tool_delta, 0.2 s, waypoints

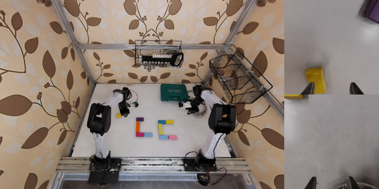R 361 817 494, -20 98 0, 1 0 100, 40. L -148 827 482, 0 100 -1, 34 -1 -94, 47. Camera 889, -1 77 63, 100 1 0

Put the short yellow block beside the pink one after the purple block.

R500500500500500500501 L476483508501500496505
